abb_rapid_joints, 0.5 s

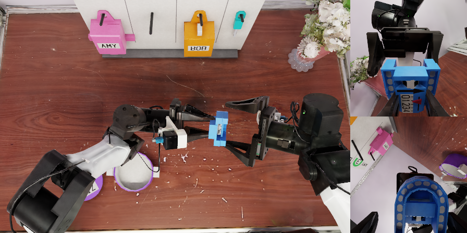R joints 9 71 52 -23 -55 104, 295 -130 230, 33 86 -39, -81 4 -59, 90. L joints -35 118 58 75 62 23, 299 -85 205, -13 -98 12, -82 4 -57, 33. Camera 159 2 859, 24 -1 -97, -2 -100 1
T_ROB_R: MoveAbsJ [8.9,70.8,52.3,-23.3,-54.8,103.5], vmax, fine, tool0;
T_ROB_R: g_MoveTo 89.7;
T_ROB_L: MoveAbsJ [-34.9,118.3,58.1,74.7,62.1,23.1], vmax, fine, tool0;
T_ROB_L: g_MoveTo 33.4;

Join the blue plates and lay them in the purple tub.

T_ROB_R: MoveAbsJ [1.2,69.2,56.1,-39.4,-59.9,92.7], vmax, fine, tool0;
T_ROB_R: g_MoveTo 90.5;
T_ROB_L: MoveAbsJ [-34.7,117.3,57.4,74.1,61.4,23.3], vmax, fine, tool0;
T_ROB_L: g_MoveTo 0.0;
